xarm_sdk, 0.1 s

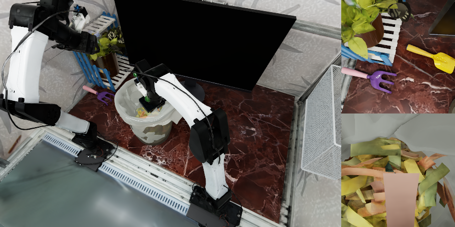R 210 74 185, 15 21 -97, 90 -43 5, 17. L 234 355 379, 59 13 -80, 20 -98 -1, 70. Camera -172 -191 811, 51 25 -82, 43 -90 0
right.set_servo_cartesian([210.3, 74.2, 185.4, 176.9, -14.6, 65.6])
right.set_gripper_position(154)
left.set_servo_cartesian([233.7, 354.6, 379.5, -179.5, -37.2, 11.5])
left.set_gripper_position(632)

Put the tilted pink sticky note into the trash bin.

right.set_servo_cartesian([194.0, 63.6, 147.5, 179.0, -8.0, 64.7])
right.set_gripper_position(5)
left.set_servo_cartesian([233.7, 354.6, 379.5, -179.6, -37.1, 11.5])
left.set_gripper_position(639)
